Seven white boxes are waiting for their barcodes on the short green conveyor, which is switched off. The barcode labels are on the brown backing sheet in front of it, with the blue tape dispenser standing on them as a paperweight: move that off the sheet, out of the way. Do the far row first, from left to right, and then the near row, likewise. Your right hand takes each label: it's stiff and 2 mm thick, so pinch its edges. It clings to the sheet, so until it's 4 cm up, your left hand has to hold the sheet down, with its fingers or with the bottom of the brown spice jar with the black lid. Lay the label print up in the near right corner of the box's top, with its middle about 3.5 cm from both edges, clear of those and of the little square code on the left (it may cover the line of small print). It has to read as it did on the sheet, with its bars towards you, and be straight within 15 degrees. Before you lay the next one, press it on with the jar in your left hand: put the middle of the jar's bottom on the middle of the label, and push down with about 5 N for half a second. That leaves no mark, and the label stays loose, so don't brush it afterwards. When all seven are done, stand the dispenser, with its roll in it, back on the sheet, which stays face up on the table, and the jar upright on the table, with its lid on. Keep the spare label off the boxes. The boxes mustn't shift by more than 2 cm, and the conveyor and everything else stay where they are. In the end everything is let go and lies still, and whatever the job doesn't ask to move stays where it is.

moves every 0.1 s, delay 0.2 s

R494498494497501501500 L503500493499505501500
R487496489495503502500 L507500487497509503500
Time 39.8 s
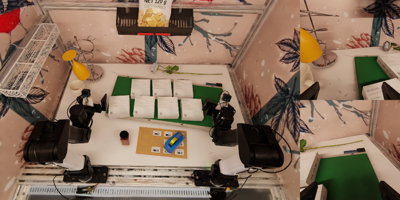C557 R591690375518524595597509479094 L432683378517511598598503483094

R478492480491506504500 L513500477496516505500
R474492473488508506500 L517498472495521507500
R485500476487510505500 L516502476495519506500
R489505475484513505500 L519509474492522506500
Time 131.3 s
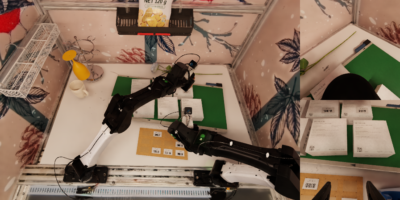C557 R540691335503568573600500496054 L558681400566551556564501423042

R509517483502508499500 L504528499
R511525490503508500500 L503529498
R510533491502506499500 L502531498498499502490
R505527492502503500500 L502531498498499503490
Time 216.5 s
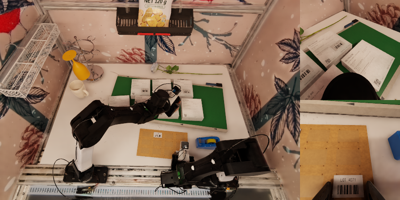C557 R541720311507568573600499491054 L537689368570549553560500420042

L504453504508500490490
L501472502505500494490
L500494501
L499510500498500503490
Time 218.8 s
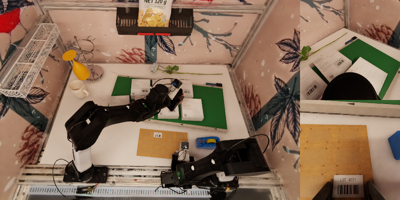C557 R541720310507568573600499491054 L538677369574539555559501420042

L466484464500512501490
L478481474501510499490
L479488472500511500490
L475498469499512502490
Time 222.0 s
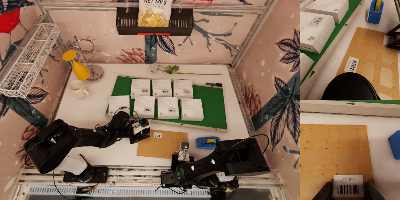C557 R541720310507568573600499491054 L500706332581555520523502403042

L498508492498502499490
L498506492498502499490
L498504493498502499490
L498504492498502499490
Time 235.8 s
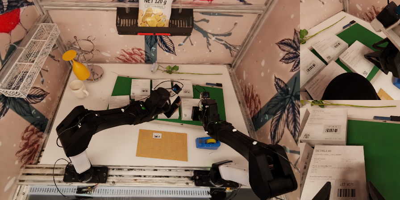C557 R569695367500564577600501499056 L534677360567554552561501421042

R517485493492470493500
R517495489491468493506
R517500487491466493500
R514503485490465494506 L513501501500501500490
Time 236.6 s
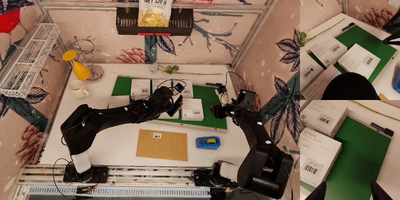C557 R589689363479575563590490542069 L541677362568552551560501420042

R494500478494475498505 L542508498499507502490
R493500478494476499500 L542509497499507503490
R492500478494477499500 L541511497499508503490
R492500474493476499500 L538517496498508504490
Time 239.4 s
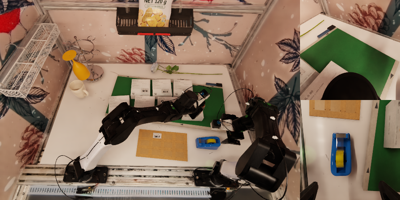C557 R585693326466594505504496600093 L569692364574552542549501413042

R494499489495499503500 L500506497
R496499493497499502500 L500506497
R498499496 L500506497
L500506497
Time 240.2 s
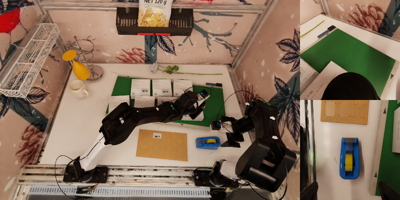C557 R584692323463593500502501600093 L569692364574552543550501413042

L499505498
L499505498
L499505498
L499505498
L499505498
L499505498
L499505498
L499505498
L499505498
L499505498
L499505498
L499505498
L499505498
L499505498
L499505498
L499505498
L499505498
L499505498
L499505498
L499505498
L502490500501501498490
L505474501503501495490
L507460503504501491490
L507459503504501491490
R498508501 L509444504506501488490
R496515501 L510429505508501485490
R495522500500501500500 L512414506510501481490
R497515502 L512415506510501482490
R499508504 L511417506510500482490
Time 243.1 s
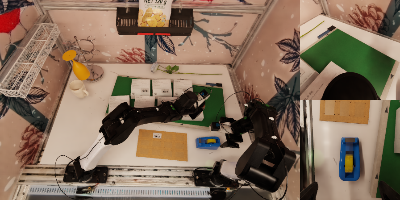C557 R583696322462593499502502600093 L570692364574551543549501413042

R500502505 L508419509510499483490
R499501503 L505420515510497483490
R499501501 L502420518510496483490
L502420519510496483490
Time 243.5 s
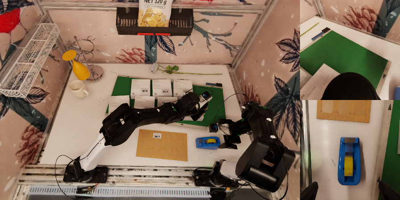C557 R583698323463593500502500600093 L572691361577551539546500411042

L502424516510496484490
R498501500 L500431514509496486490
R496515500 L490447510506497492490
R494527500 L481471505501498499490
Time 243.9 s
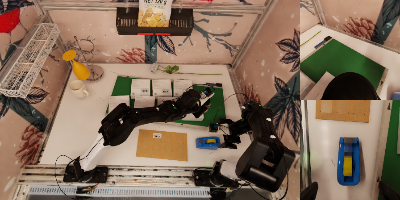C557 R583698323463593501503501600093 L574678363581541542546500411042

R496525500 L483495502498499504490
R498522505 L477511500495499509490
R500520508 L473523497493499514490
R499521506 L470527494492500515490
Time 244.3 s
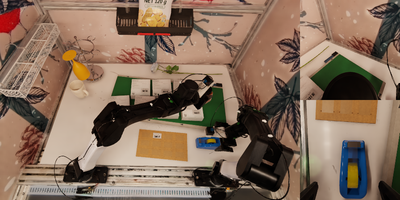C557 R580705321463593499503502600093 L570663366582533546549501413042

R499519504 L472524494492501514490
R500516505 L476521494493501512490
R499514505 L481521493494502511490
R499513504 L484523492495502511490
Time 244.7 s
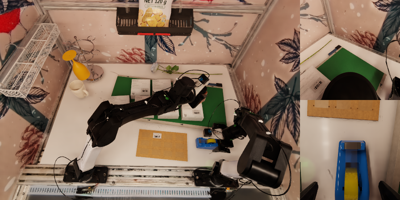C557 R579711322463593500503501600093 L563664366579542545550500413042

R499512503 L486524492495502510490
R500511503 L486524493495502510490
R500511502 L485523494495502510490
R500510502 L486522494496502509490
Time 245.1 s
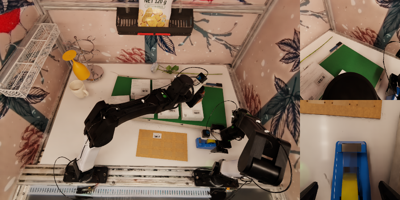C557 R579714322463593500503501600093 L561664365577546544550500413042

R500507502 L488520495496502508490
R500504502 L491519494497502507490
R500502501 L493520494497502506490
R500502500 L493519494497502506490
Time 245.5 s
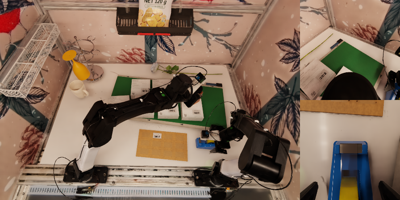C557 R579716323463593501503500600093 L559664365576549543550500413042

L494519495497502506490
L495516496498501505490
L496511498499501503490
L498507499
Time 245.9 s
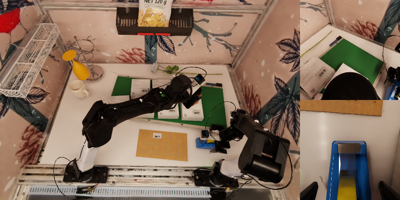C557 R579716323463593501503500600093 L557667364575552542549500413042

L499502500
L500498500
L501497500
L501497500
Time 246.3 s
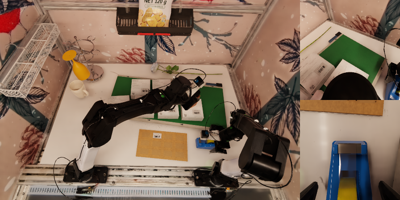C557 R579717323463593500503501600093 L557669363574554541548501412042

L501498500
L501498500
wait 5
R500500500500501500460 L488501494
R500500500500501500460 L475503488500501500490
R500492500500500500460 L463504483499502501490
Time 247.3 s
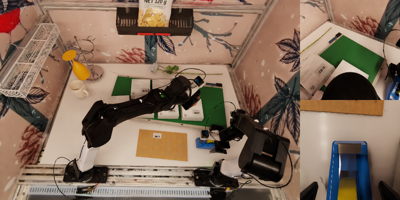C557 R579717323463593500503501600075 L556669363574553541548501412042

R500485499499500500460 L462499484
R500478499499500500460 L463498486501503498490
R500477500500500500460 L475500490502503498490
R496473502 L476504489501503499490
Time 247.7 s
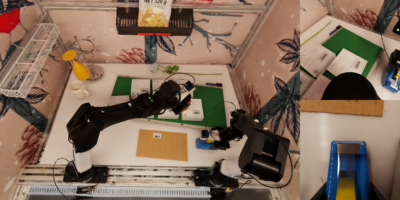C557 R578716322462593499503502600057 L542671357574555540547500412042

R491472501 L474506487501504500490
R487469500 L466509483500504501490
R489474500 L474505488500503500490
R485480500 L475503488500503499490
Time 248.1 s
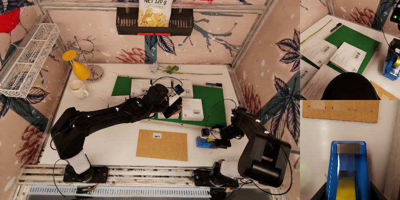C557 R577710323463593500502501600057 L532672352575555538545500411042

R479485500 L473505487500504500490
R473486501 L465511483499504501490
R479488502501503501490 L473510487499504501490
R479490502501504501490 L474509486499504501490
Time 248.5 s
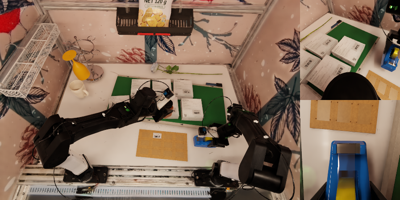C557 R571706322464593498499502600057 L521672348576553537544500410042

R476492502500505501490 L473511484499505502490
R471493502501504501490 L465514481498505503490
R478494504502504502490 L473512485498504503490
R479494506503505502490 L473514484497504503490
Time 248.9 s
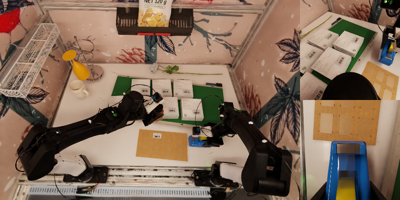C557 R564705321465594496499504600057 L511672343578551536542501409042

R477494507503505502490 L471518481496505504490
R471493508504503502490 L463523478495505505490
R477493508504503502490 L471519482495505505490
R478493509504505502490 L472518481495505504490
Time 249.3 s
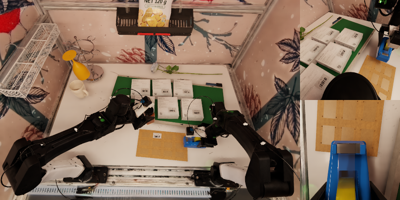C557 R557706321465594495499505600057 L500672339579550536541502409042

R476493510504505502490 L470520479495506504490
R471493509505504502490 L463523475494506505490
R477493510505504502490 L472520478494506505490
R478493512505505501490 L475524478493507505490
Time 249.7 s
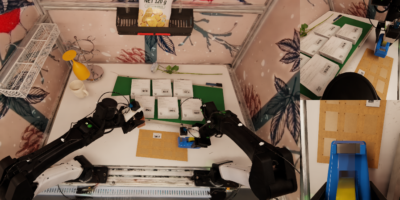C557 R550705320465594495499505600057 L489673335579549537540504408042

R476493513505504501490 L473532477492508505490
R470493513505503501490 L466538475491507505490
R476491515506503502490 L476531477492507504490
R474489518507504503490 L488536478492508503490
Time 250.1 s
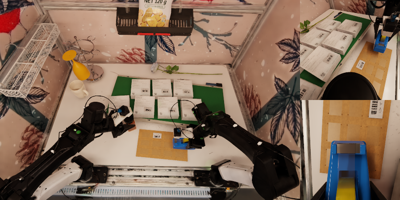C557 R544706318467594493499508600057 L478677332578550537540505408042

R471486521508504503490 L496544481492508502490
R465486520508503503490 L495555483491507502490
R471486520508503504490 L496540489493505501490
R466488521508504504490 L500534494496504500490
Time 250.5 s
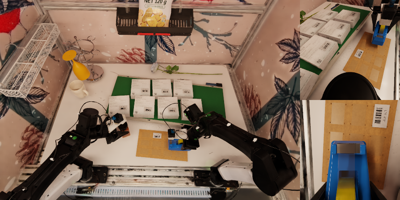C557 R538707318468594492499508600057 L474689327578554532536502407042

R461489521508504504490 L504532497498504499490
R462488520508503505490 L504530497497504499490
R468496520509504506490 L503529496496504499490
R476502521509505506490 L504520498498503498490
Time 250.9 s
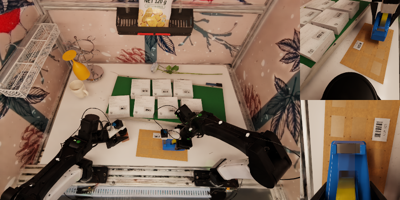C557 R530708318470595491499509600057 L473699326578554531535502407042

R479505520508504505490 L504517498499503498490
R484509515507502505490 L504514497498503499490
R488507513507502505490 L503510496497503499490
R490505513507501505490 L503509495496503499490
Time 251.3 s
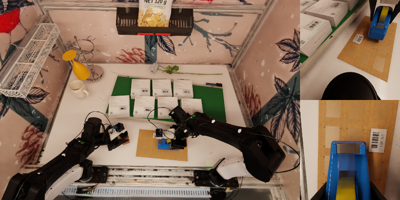C557 R527712320469595494502507600057 L473705326578554531535503406042

R490501513507501505490 L502510494495503499490
R491500513507501505490 L502513492494503500490
R493500511507501505490 L501512492494503500490
R495501508506501504490 L501512492494503500490
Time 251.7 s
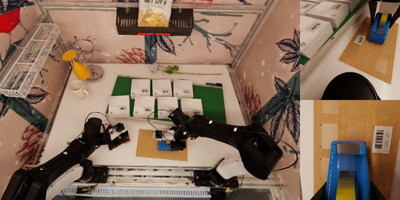C557 R526715320468595495503506600057 L473705327579553532535504406042

R498503506505501503490 L501512492494502500490
R499504505504501502490 L501513491493502500490
R499503505504501501490 L501512491493502500490
R499503505503500501490 L501510492492502501490
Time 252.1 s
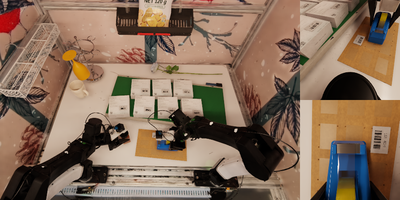C557 R526715320465594497502504600057 L473706327579552532535505406042

R500503505503501500490 L501510492492502501490
R500502505503501500490 L501510491492502501490
R500502505 L501510492492502501490
R500502505 L501508493493502500490
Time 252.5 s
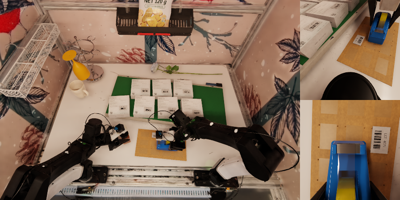C557 R526715320465594498502503600057 L473706327579552532535505406042

R500502505 L501504494495502500490
R500502505 L500503495497501500490
R500502505 L500502496497501500490
R500502505 L500502496497501500490
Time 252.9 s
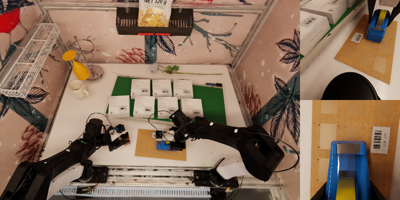C557 R526715320465594498502503600057 L473708326579553529534502406042

R500502505 L500502496
R500502505 L500502497
R500502505 L500502498
R500502505503501500537 L499502498499500500540
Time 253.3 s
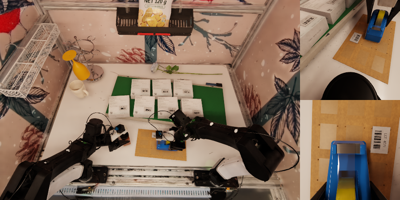C557 R526715320465594498502503600057 L474708326580554528533501406042

R500502505503501500537 L499502499499500500540
R500502505503501500531 L499502499499500500540
R498499508503501500500 L499501502501499501514
R498498507503501501500 L499500504502498501510
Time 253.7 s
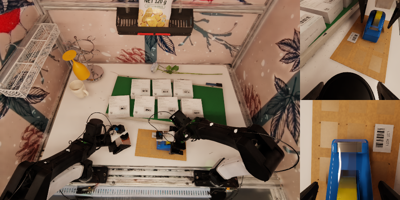C557 R526716320465594497502504600093 L474708324581554525531497405084

R498498505 L499500504502498501500
R498498504 L498500504502498501500
R499498502 L498500505502498501500
R499498501 L499500504
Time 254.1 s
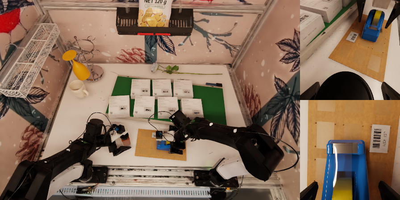C557 R526716321465594500503501600093 L474708324580554525531497405092

R499486501500504501500 L496490502
R499473501501507501500 L494481500
R500452501501513503500 L490464498
R500436502502518504500 L488454495
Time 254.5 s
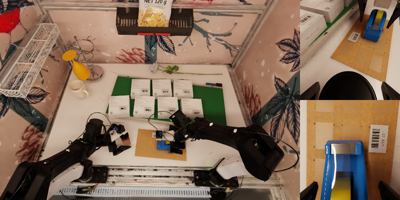C557 R526715322465594501506502600093 L473706325580553528534500406092

R518440499500521503500 L487452489495503501500
R538454495498524502500 L488456484492504501500
R552474491495522500500 L492469481490505501500
R555484491495520499500 L495480481490505501500
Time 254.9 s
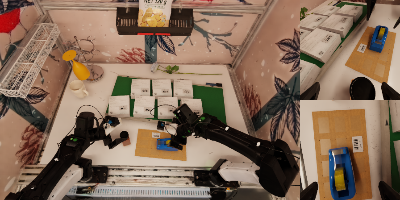C557 R527695324459590513524496597093 L469687329579550536537508407092

R550491490494515499500 L498487482492505500500
R546495487494512499500 L499493486493505499500
R539495487495509500500 L501495489495504499500
R531495486496506501500 L502497491496504498500
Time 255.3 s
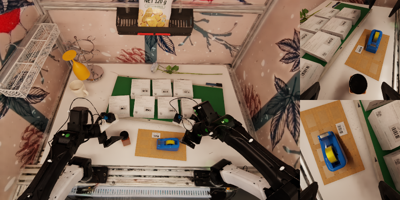C557 R545689326463590523547497588093 L467681327578553532536504407092

R524495487496503502500 L503497492498504498500
R515496488497500502500 L503496494499503498500
R510495490498499503500 L503495495499503498500
R507493492499498503500 L503495496499502498500
